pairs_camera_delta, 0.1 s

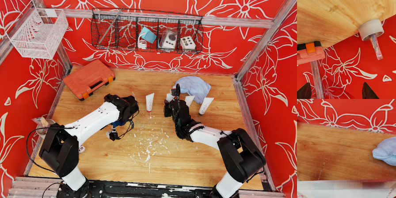R 110 11 918, -21 -53 82, 98 -14 16, 39. L -245 83 803, -74 4 67, -59 46 -67, 62. Camera 883, 3 -56 -83

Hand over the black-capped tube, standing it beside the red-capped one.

R: position x=+4 y=-8 z=+2 rotation rx=+1.9 ry=+1.9 rz=+0.7 grip=-34 | L: position x=-6 y=+2 z=-1 rotation rx=-1.5 ry=-1.0 rz=-0.4 grip=+1
